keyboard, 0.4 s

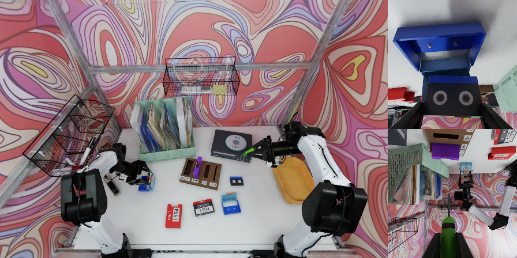R 218 575 422, -88 43 19, -20 2 -98, 15. L -267 765 420, 55 83 9, 2 -13 99, 65. Camera 843, -2 71 70, 100 3 0

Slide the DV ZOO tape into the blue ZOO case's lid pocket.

R> x15 L> d1 f4 x40
